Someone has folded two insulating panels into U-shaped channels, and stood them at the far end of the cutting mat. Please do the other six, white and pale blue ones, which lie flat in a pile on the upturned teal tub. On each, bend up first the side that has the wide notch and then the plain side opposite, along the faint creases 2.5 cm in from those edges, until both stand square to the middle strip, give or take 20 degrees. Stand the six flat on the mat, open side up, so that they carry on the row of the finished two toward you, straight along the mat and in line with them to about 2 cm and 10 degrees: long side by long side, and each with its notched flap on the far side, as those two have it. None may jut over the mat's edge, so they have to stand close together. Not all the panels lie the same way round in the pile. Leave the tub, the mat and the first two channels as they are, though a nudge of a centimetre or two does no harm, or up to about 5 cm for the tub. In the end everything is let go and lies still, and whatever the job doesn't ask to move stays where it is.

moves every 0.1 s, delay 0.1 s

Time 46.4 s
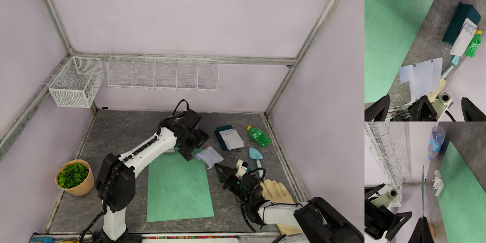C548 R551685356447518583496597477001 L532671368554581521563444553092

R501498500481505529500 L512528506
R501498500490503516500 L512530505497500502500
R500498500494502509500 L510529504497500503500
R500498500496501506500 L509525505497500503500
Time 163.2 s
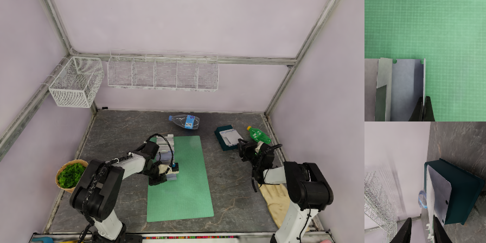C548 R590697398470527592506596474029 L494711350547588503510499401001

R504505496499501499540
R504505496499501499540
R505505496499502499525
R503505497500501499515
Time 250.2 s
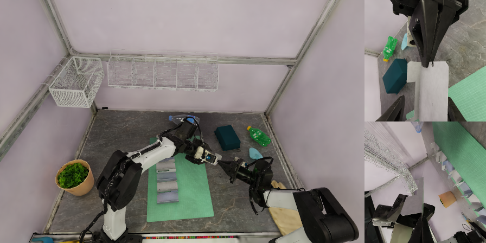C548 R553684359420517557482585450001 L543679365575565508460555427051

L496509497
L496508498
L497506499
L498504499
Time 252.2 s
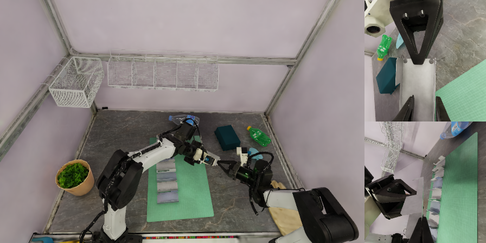C548 R555685360420516558539588529001 L542682364574567506458553426026

R501498501518497489500 L501496502
R500498501510498494500 L501496502
R499498500506499496500 L501496502
R499498500504499498500 L501496502
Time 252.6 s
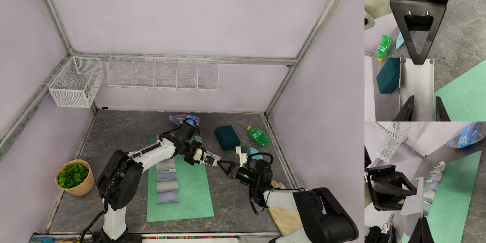C548 R555684360420516558545579541001 L542682364574567506458553426026

R499498501501500500500 L500498499
R500498501498501502500 L499500497
R500498501496501504500 L498503495
R500498501494502505500 L496505494
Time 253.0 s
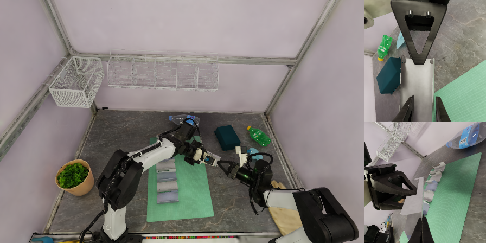C548 R555684360420516558546579541001 L542683364574567506458553426026

R500498501493502505500 L495504493
R500498501494501504500 L496499495
R501497501497501503500 L496496496
R500496501498501503500 L497495497
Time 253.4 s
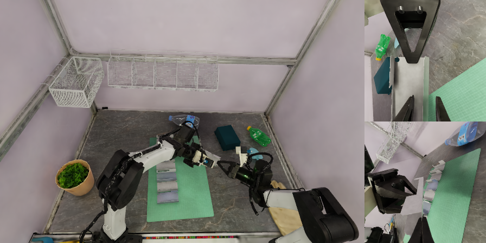C548 R555685360420517558544582537001 L541685363574567506458553426026

R500496501 L497495497
R500496501 L497495496
R500496501 L497495496
R499496501 L497495497
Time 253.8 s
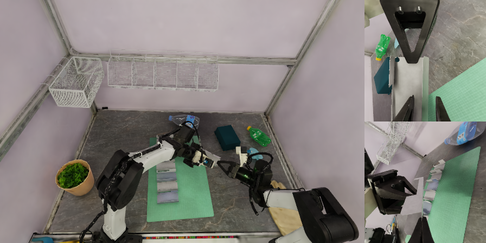C548 R555685360420517558543583535001 L541684362574567506458553427026

R500496501 L498497499
R500496501
R500497501 L499502499
R500497501 L499503499
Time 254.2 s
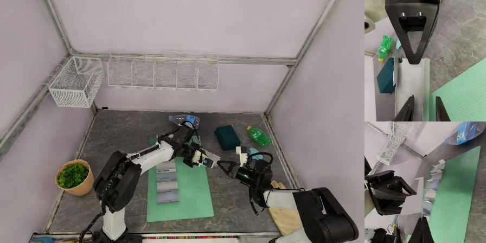C548 R555685360420516558542584535001 L541683362575566507459554427026

R500498501 L499502500
hold
hold
hold
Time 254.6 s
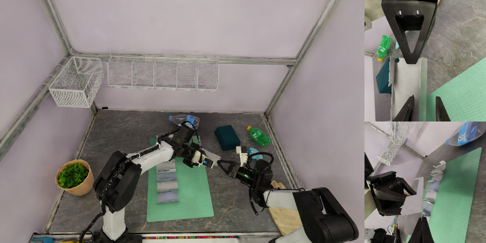C548 R555684360420515558542584535001 L540683362575566507458554427026

hold
L500501500499500500474
L500501500499500500474
L500501500499500500492
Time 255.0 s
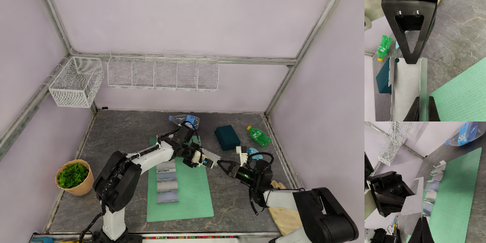C548 R555684361421515559542583535001 L540683362574567506458554427001

hold
hold
hold
R501500499500500500540
R501500499500500500540
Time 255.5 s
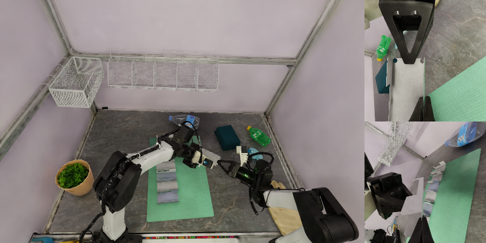C548 R555684361421515559542583535014 L540683362574567506458554427001

R513498491500500500526
R525496482
R526497480
R530502481497498499500
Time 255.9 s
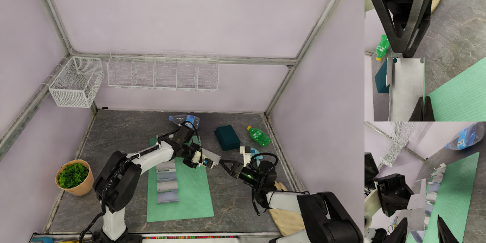C548 R561680359422512561542582538040 L540683362574567506459553426001

R532508483495497499500
R529512485493497499500
R529510488493496500500 L501500501484487498500
R529507491493495500500 L501500501468473497500
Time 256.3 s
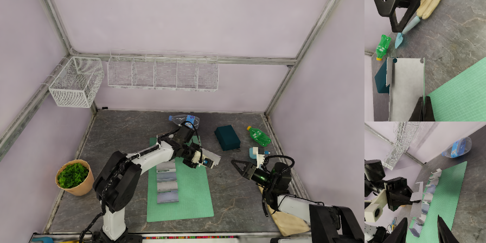C548 R571679357422512562544581538040 L540683362574567506460552424001

R524505493494495500500 L501500500467473497500
R520497501496496501500 L492500488474477499500
R514494504496495501500 L483501476481483502500
R516493510495496501500 L475501465485486504500
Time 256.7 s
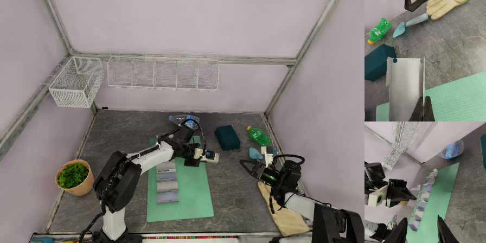C548 R580676359422513561544581539040 L538685360574568505481527406001

R513499507494497502500 L481496473491491503500
R505509500492497502500 L480496473493492504500
R499515493491497503500 L477502471493491506500
R499513494492498503500 L470508461491490508500
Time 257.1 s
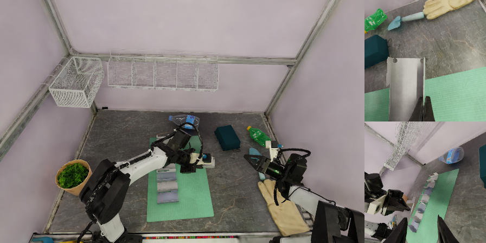C548 R583673362421513560544580540040 L533683351572569505488519402001

R499511495493498502500 L478505471493492507500
R499511495493499502500 L478504473494492506500
R500509496494499502500 L476507472494491507500
R500506498496499501500 L469511462492491509500
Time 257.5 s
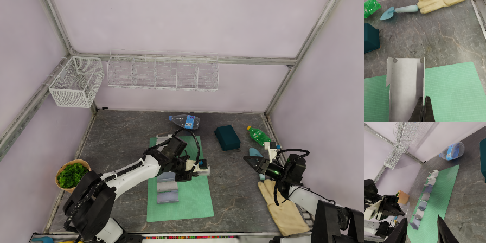C548 R583675361420515559542583537040 L526683342569572505494512401001

R500504499 L476507472494493507500
L476507474495493507500
L474512471494492508500
R500498501 L469515462493492510500
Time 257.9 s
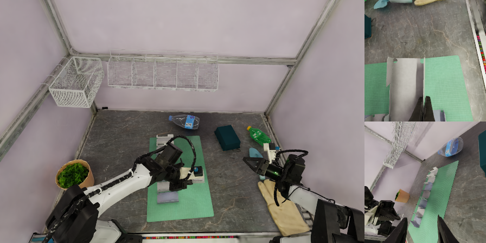C548 R583677360420516558542584535040 L520684332566575504499506400001

R500497501 L476511472495493508500
R501497501 L475512474496493508500
R500498501 L473517472496493509500
L468520463495493510500
